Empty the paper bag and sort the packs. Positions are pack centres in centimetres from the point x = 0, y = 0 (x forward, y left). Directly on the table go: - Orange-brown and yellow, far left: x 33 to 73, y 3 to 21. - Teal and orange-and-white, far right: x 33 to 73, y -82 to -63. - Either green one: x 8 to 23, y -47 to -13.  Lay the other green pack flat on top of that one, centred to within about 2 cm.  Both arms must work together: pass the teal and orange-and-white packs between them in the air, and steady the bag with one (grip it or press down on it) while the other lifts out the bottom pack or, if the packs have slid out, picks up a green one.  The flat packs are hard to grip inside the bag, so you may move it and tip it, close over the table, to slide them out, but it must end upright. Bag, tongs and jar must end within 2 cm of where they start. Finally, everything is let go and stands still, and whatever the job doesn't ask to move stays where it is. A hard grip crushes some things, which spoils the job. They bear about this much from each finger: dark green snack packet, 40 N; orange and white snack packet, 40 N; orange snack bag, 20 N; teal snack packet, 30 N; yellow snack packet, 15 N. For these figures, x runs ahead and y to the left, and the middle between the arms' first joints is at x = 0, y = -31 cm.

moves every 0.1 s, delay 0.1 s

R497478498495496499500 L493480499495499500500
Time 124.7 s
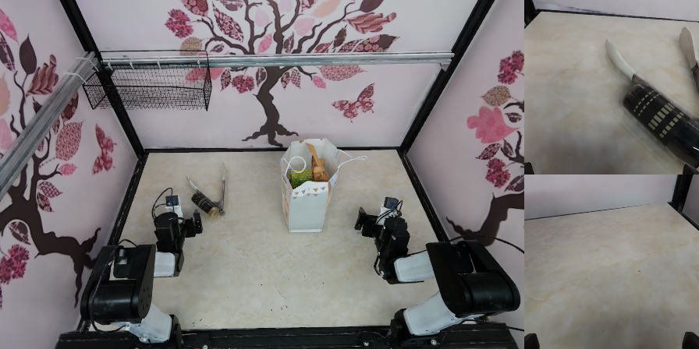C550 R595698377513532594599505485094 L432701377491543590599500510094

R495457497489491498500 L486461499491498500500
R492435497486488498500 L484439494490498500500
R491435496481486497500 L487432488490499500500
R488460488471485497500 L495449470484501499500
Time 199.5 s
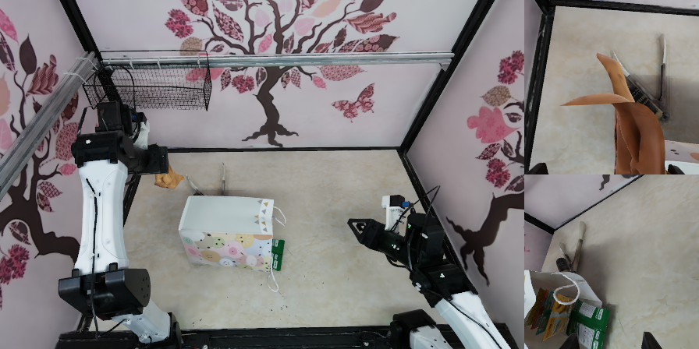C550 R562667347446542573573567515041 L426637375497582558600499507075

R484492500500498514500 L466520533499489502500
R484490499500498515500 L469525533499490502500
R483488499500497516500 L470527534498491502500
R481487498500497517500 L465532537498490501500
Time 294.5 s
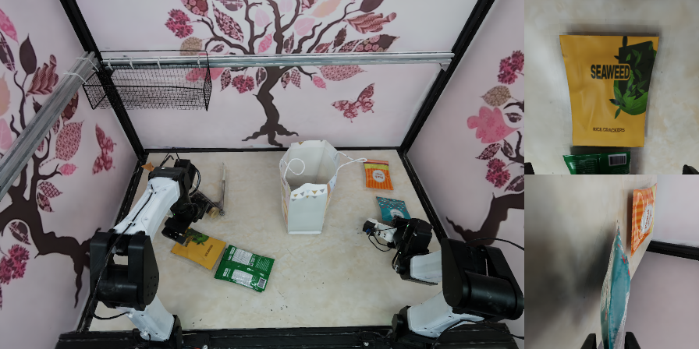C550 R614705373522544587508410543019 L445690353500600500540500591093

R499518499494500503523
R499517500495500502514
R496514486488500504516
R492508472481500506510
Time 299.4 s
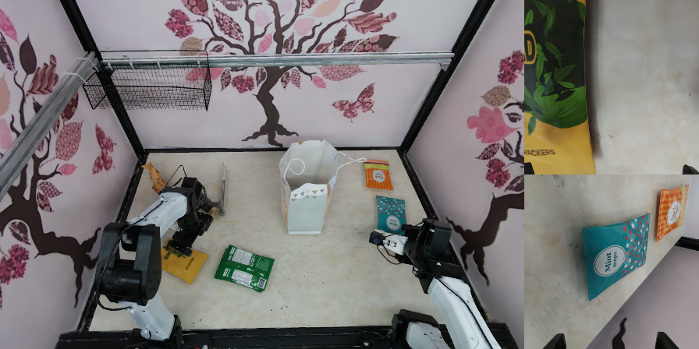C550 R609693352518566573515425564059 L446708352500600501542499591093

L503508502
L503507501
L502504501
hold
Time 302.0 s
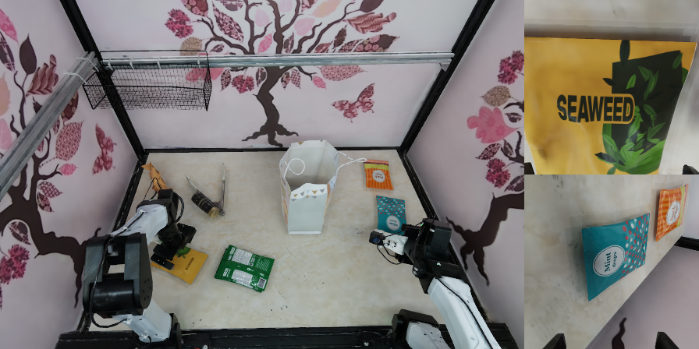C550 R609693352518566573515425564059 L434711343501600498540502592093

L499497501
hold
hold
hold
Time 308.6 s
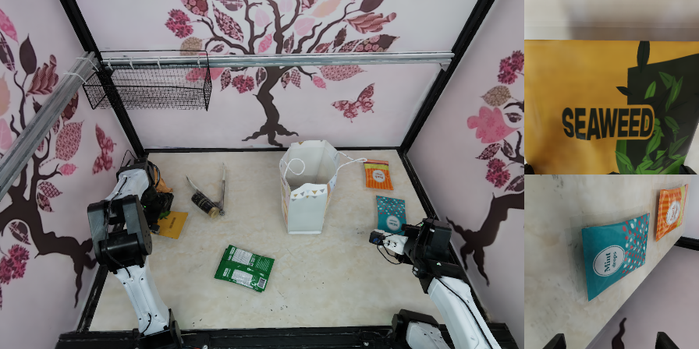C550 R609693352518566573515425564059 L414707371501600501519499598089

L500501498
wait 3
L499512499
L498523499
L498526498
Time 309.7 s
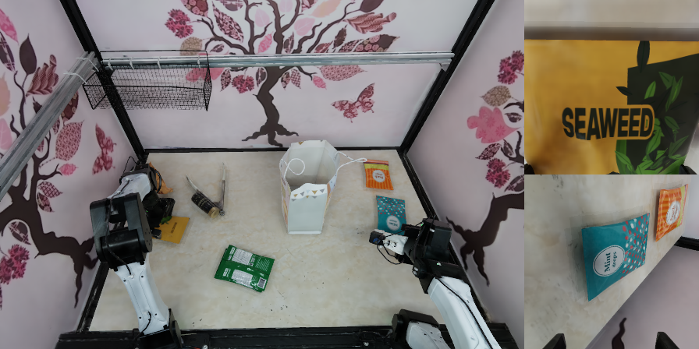C550 R609693352518566573515425564059 L414714371501600499518501598089

L500505499
L501505498
L501505497
L501504498
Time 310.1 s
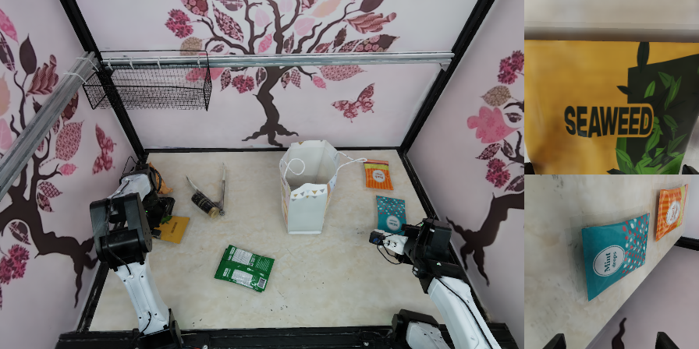C550 R609693352518566573515425564059 L413714371501600500518500598093

L501502498
L501500498
L501500498
L501499498
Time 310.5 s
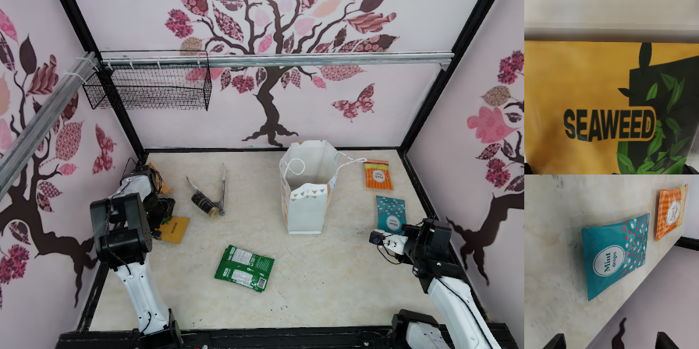C550 R609693352518566573515425564059 L413715371501600501518499598093

L501499498
L501487498
L501475498
L502462496
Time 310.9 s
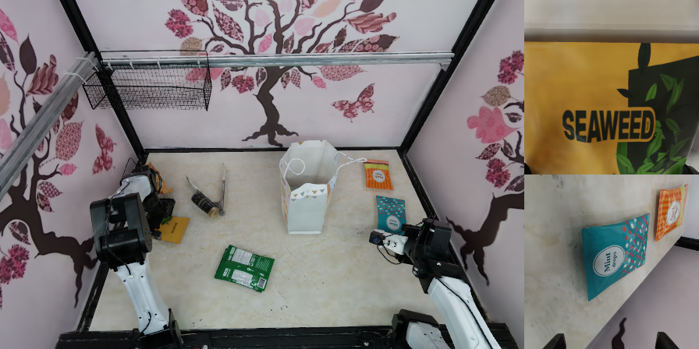C550 R609693352518566573515425564059 L413716371501600501519499598093

L502451497
L504440491
L506436483503499501500
L508435474
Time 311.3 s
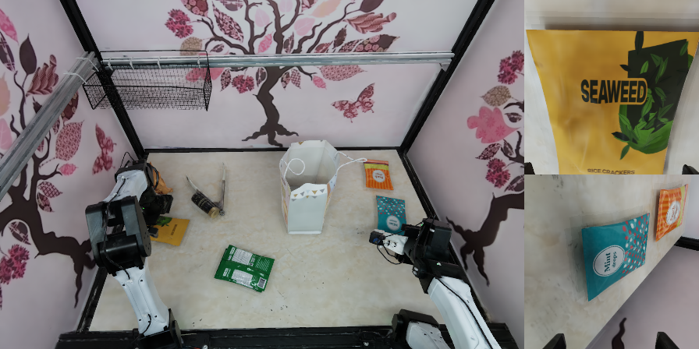C550 R609693352518566573515425564059 L414705367501600499519501598093

L509436471
L507454481
L504472490
L501487498
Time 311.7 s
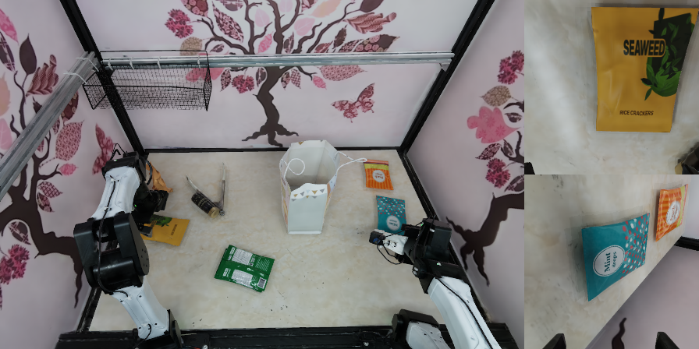C550 R609693352518566573515425564059 L417689360501600500519500598093

L500492502
L500492504
L499492505
L499492505
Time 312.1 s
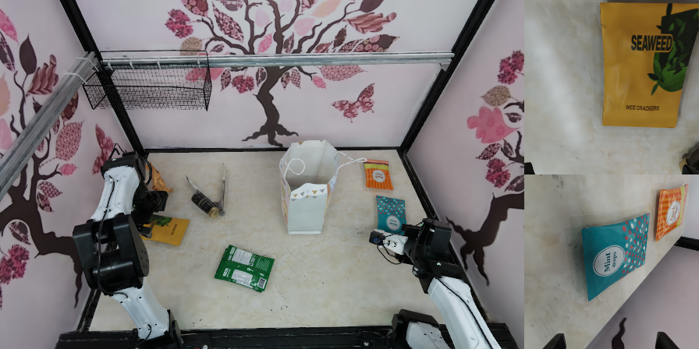C550 R609693352518566573515425564059 L417688358502600499519501598093

L499494504
L500497502
hold
hold
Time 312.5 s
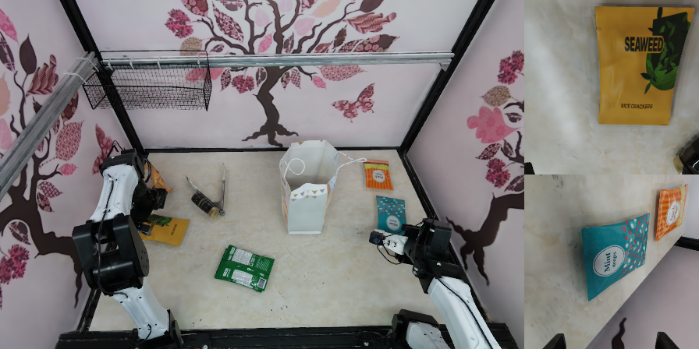C550 R609693352518566573515425564059 L417686359501600500519500598093

hold
hold
hold
hold
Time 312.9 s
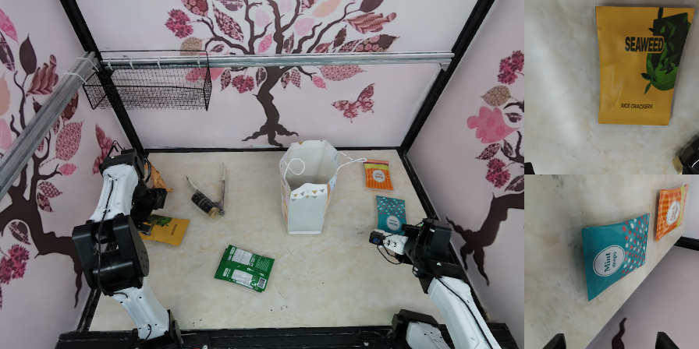C550 R609693352518566573515425564059 L417686360501600500518500598093

hold
hold
hold
hold
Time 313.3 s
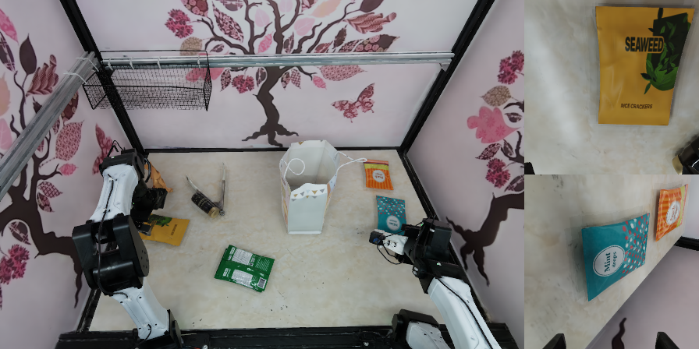C550 R609693352518566573515425564059 L417686360501600500518500598093

hold
hold
hold
hold
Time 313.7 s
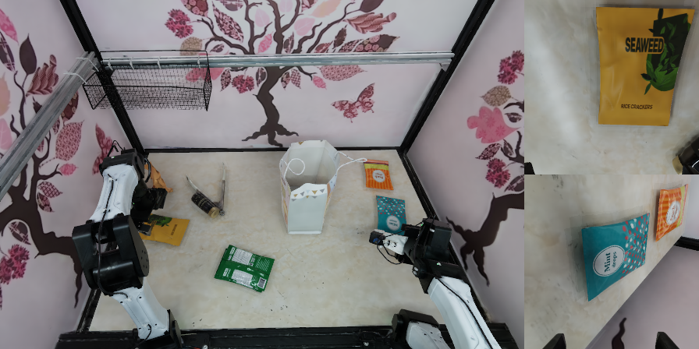C550 R609693352518566573515425564059 L417686360501600500518500598093

done
